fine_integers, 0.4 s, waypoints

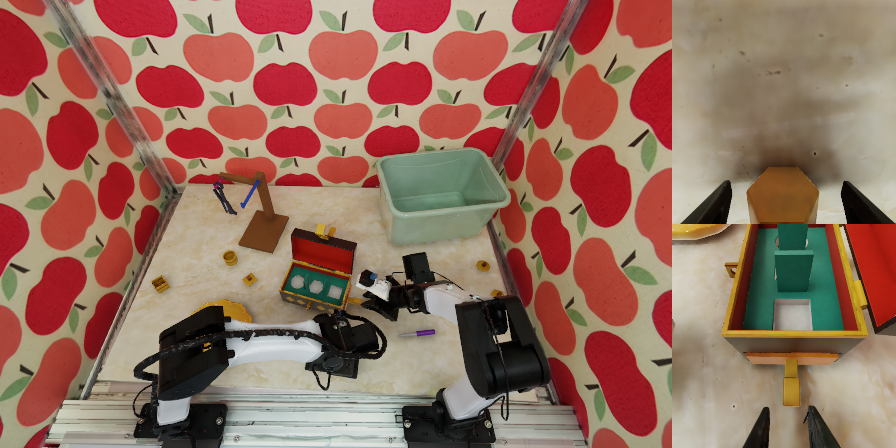R 283 -132 53, 19 74 -65, 97 -26 -2, 28. L 128 -44 19, 10 -2 -99, -14 -99 0, 75. Camera -87 -64 885, 61 2 -79, 1 -100 -1
28328,-13156,5336,-19545,-14820,-8893,2817,12834,-4433,1923,31190,-2236,1569,7538

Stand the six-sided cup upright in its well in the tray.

28303,-13154,5308,-19550,-14817,-8870,2822,12860,-4399,1909,31203,-2237,1596,1505
